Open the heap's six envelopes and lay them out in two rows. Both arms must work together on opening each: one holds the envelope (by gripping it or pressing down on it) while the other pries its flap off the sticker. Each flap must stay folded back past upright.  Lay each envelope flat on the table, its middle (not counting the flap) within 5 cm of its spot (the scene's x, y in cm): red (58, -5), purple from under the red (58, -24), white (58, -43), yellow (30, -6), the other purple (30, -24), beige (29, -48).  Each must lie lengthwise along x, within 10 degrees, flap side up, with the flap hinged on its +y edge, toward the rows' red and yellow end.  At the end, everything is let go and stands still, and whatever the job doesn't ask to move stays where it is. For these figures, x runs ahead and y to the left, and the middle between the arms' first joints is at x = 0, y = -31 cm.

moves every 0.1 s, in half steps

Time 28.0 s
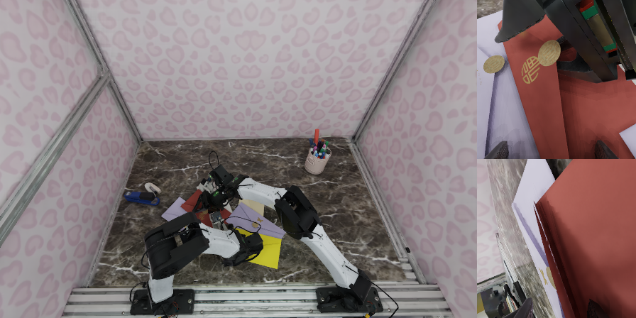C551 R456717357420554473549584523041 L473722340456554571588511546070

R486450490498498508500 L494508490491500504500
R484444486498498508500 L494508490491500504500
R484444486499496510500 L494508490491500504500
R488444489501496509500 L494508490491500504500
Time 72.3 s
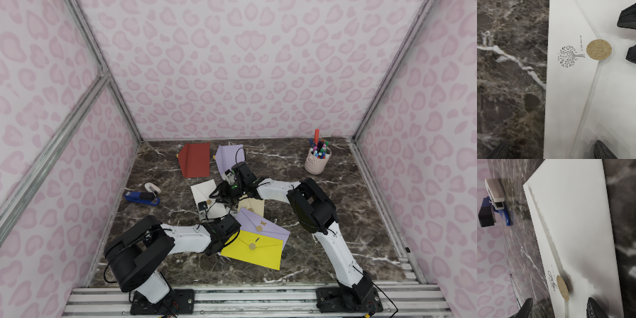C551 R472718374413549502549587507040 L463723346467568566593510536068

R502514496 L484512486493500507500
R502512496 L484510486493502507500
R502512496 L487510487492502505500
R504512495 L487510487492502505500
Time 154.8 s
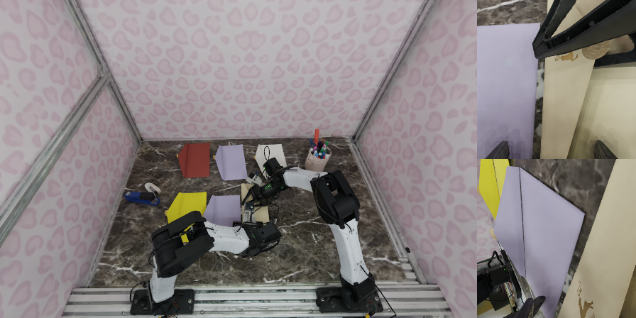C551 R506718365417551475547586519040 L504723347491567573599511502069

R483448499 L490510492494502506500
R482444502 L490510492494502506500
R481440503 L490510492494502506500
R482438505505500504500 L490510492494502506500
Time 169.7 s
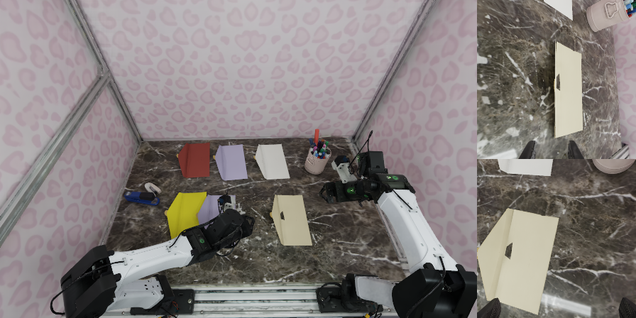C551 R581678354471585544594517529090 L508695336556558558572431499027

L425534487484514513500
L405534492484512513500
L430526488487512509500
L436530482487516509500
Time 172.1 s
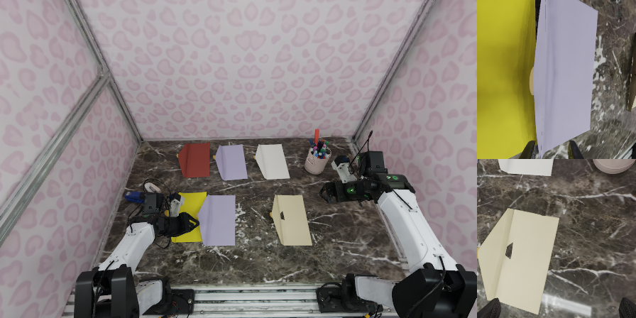C551 R581678354471585544594517529090 L457710340558574535579438501027

L497522492496504493500
L500518493497502492500
L503514491497502492500
L507512488496502491500
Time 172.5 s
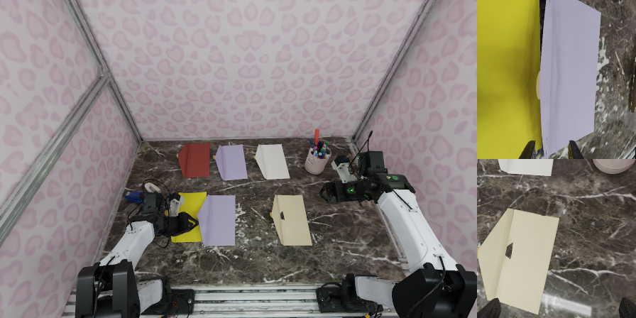C551 R581678354471585544594517529090 L456711341558574535579439500027

L507512486495502492500
L506514484493502493500
L506514484493502493500
L506512487493502493500
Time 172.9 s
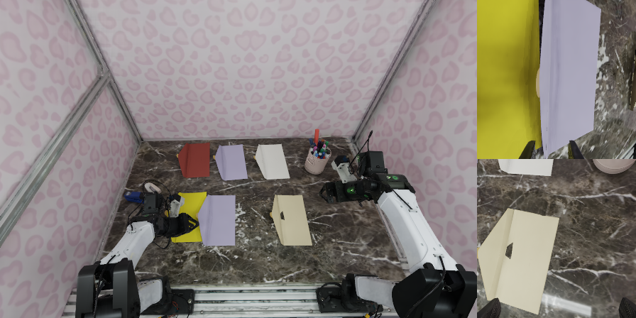C551 R581678354471585544594517529090 L457712340559573534578437501027

L503508491497500495500
L502502496
hold
L499496503
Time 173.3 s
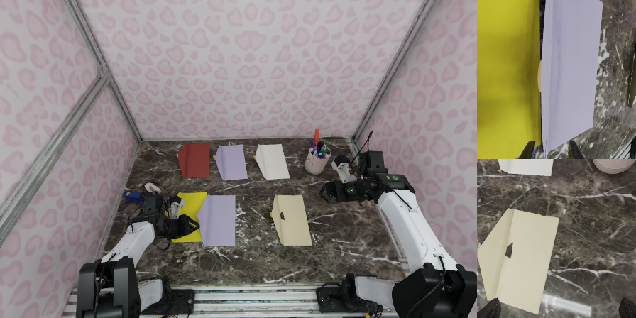C551 R581678354471585544594517529090 L457713339561573532576436501027

L499496503
L499496503
L499496503
hold
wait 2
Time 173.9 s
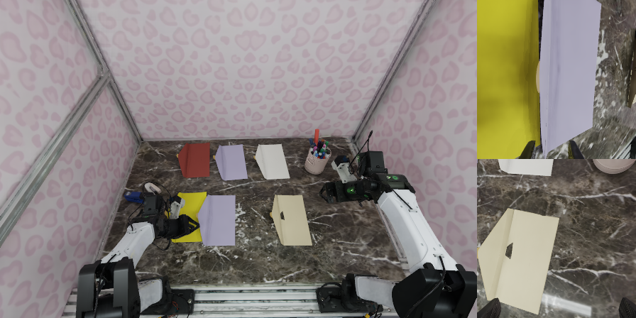C551 R581678354471585544594517529090 L457713339561572533576436501027

hold
hold
L508518509500502500500
L517536515500504500500
L526548514
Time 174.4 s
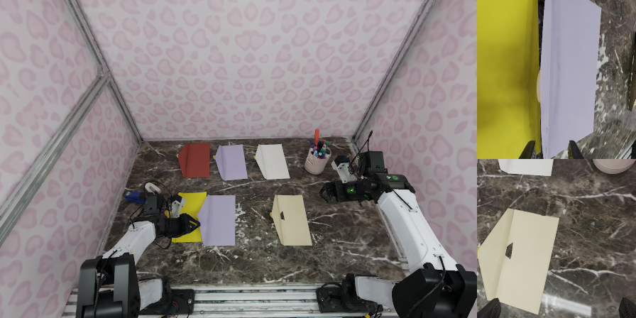C551 R581678354471585544594517529090 L459715341561572533576435500027

L531552508
L522534508499500503472
L509518511502498503472
L499510510502498503490
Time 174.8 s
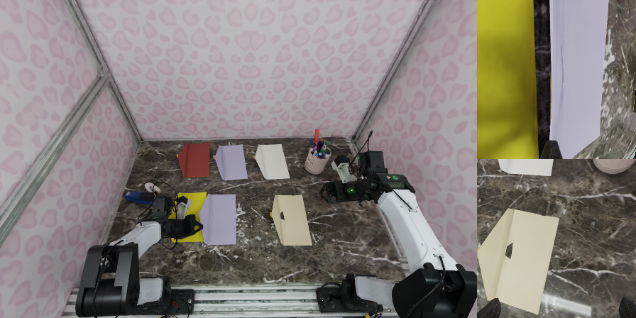C551 R581678354471585544594517529090 L462719342562572532576435499000

L498512501
L498514497
L500514496
L498512494
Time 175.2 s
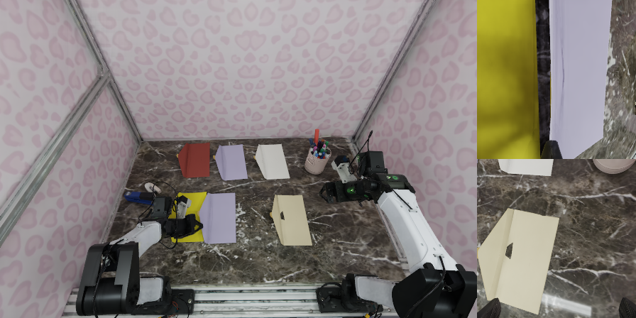C551 R581678354471585544594517529090 L462719342561572533576435499000

L501510494
L501506494
L500506496
L507498496497500502500
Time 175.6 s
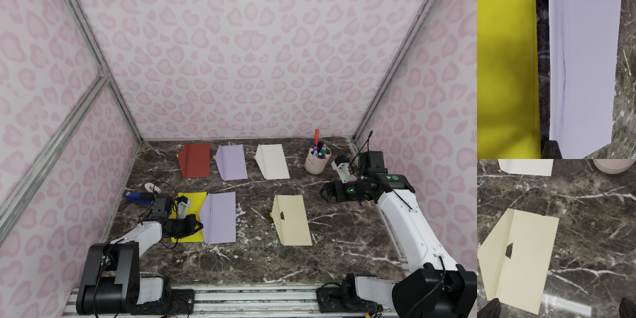C551 R581678354471585544594517529090 L462720342561572533576435499000

L514490496496500505500
L538484497497500507500
L558478501498500508500
L566482507498496501500
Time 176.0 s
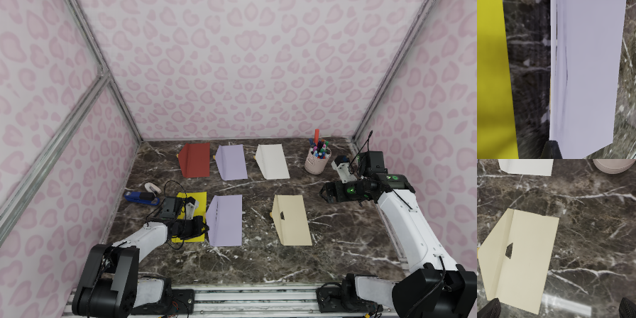C551 R581678354471585544594517529090 L468720340560575529578438497000

L565486520501492494500
L546500527505490485500
L532514527505490478500
L514512522504492481500
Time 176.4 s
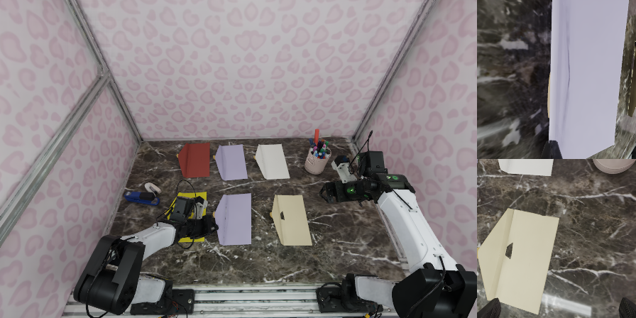C551 R581678354471585544594517529090 L477720341563572529575434498000

L508506512501494487500
L500502504500496496518
L495504503499496498518
L496502505500498500513
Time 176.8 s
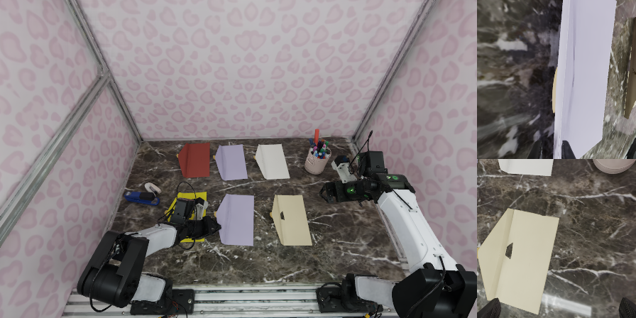C551 R581678354471585544594517529090 L478722341566569530572431499017

L498496508
L499492510
L499492510
L480472499
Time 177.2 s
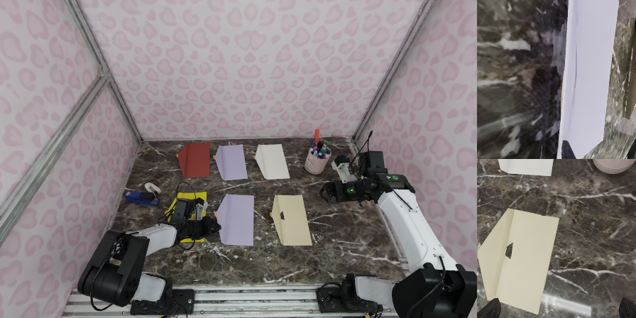C551 R581678354471585544594517529090 L478722341566569530572431500017

L460452485
L462426482
L477414479499506498500
L496442479494510499500
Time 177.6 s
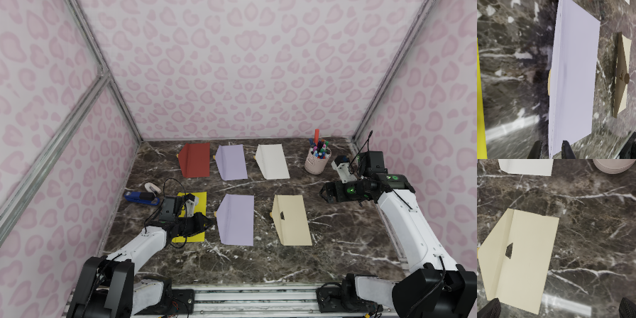C551 R581678354471585544594517529090 L471711342564567536572431499017

L503472479492510498500
L505496475490508499500
L504498481493506497500
L505494490496506498500
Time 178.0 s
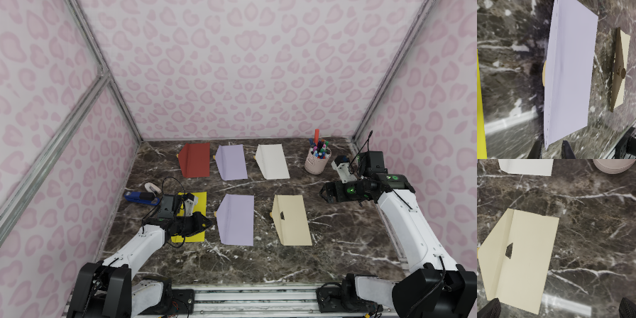C551 R581678354471585544594517529090 L471710340565569532573431501017

L506492491499506498500
L506490494
L504490500
L504490502
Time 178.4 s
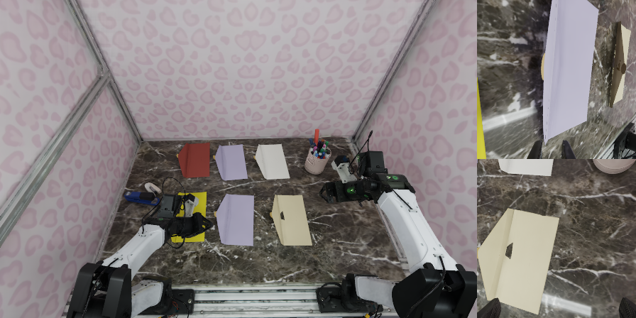C551 R581678354471585544594517529090 L471710339566569530572431501017

L502492503
L502496503
hold
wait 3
L493488504511502510500
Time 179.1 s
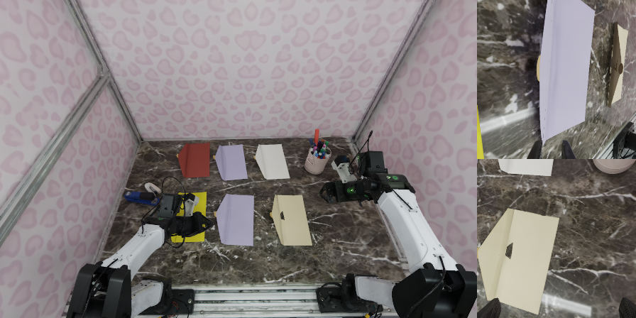C551 R581678354471585544594517529090 L472709339566569531572431499017

L487476506522506519500
L478460510533508529540
L470454510534510535540
L460458509532508539540
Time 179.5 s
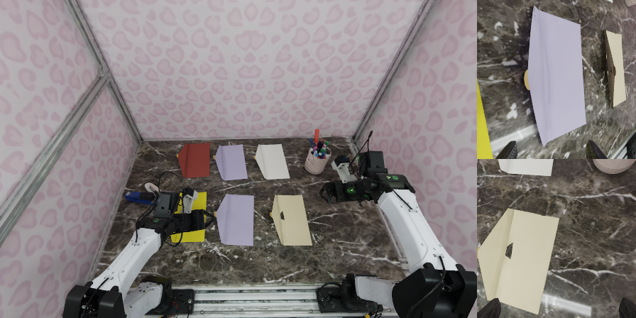C551 R581678354471585544594517529090 L469701342561569540578440485061

L457462507530508543534
L453466504530508543525
L451466505530508543508
L449464506530508543500
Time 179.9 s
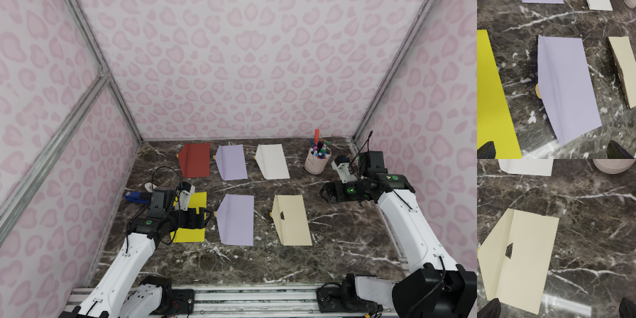C551 R581678354471585544594517529090 L465693343552570549585456472090

L449464509530508543500
L447460513530508543500
L445460514532506542500
L447458513533506543500
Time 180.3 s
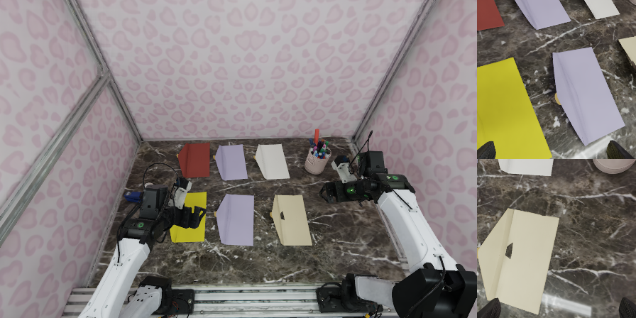C551 R581678354471585544594517529090 L459684345542568560590480461090

L451454513534506542500
L463470509523504533500
L472486508513500520500
L480504506503498512500
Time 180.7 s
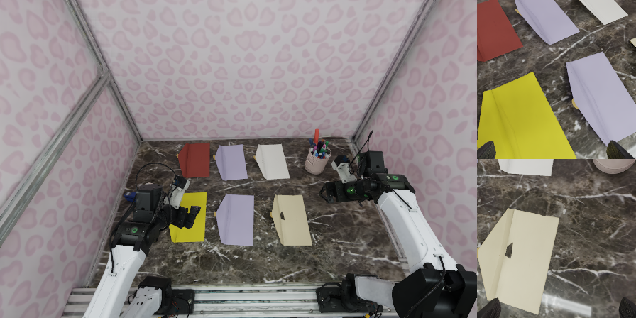C551 R581678354471585544594517529090 L455678346536565567589497455090

L484508505501496509500
L487506506500496507500
L489506505499496506500
L491504504
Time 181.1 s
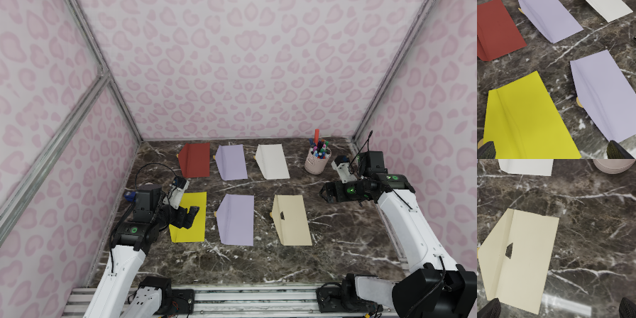C551 R581678354471585544594517529090 L454678346534566568590499456090

L494502502
L497500502
hold
hold
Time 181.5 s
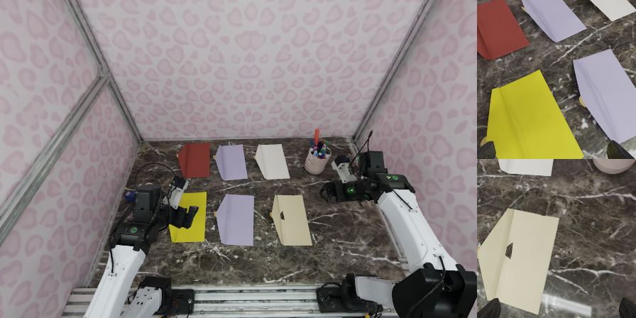C551 R581678354471585544594517529090 L453678346532566568590500457090

hold
hold
hold
hold
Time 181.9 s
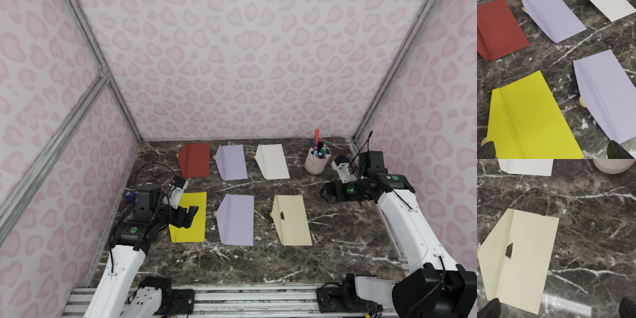C551 R581678354471585544594517529090 L453678346532566568590500457090

hold
hold
hold
hold
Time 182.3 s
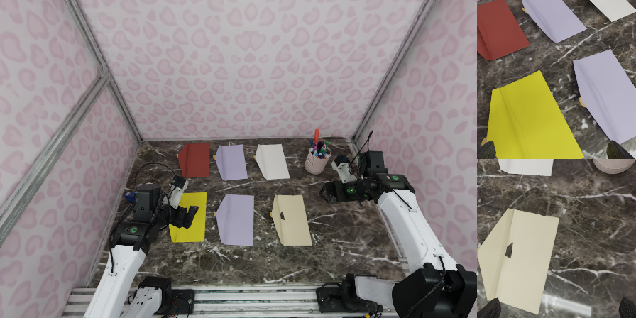C551 R581678354471585544594517529090 L453678346532566568590500457090

hold
hold
hold
hold
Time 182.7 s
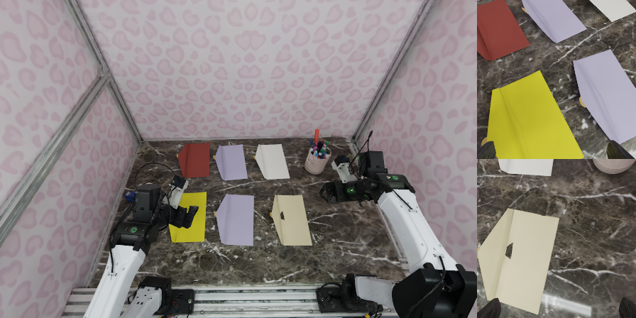C551 R581678354471585544594517529090 L453678346532566568590500457090

done
